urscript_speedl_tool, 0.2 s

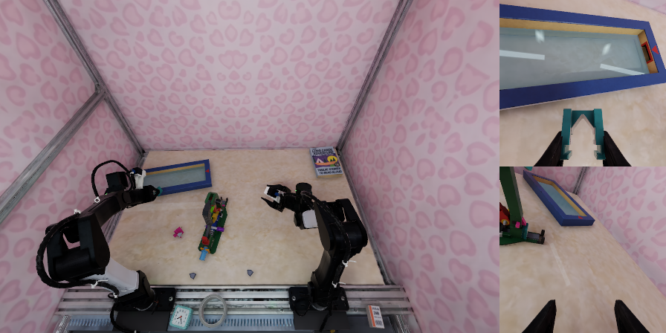R 61 783 502, -78 25 57, 43 -45 79, 56. L -443 783 508, 22 74 64, 95 -30 2, 36. Camera 884, -1 77 64, 100 2 0

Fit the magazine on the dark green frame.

speedl(in_tool([-0.009, 0.020, 0.017, 0.06, 0.17, -0.05]), a=5) # right
rq_move(101) # right
speedl(in_tool([0.023, 0.148, 0.016, -0.20, -0.30, -0.25]), a=5) # left
rq_move(255) # left
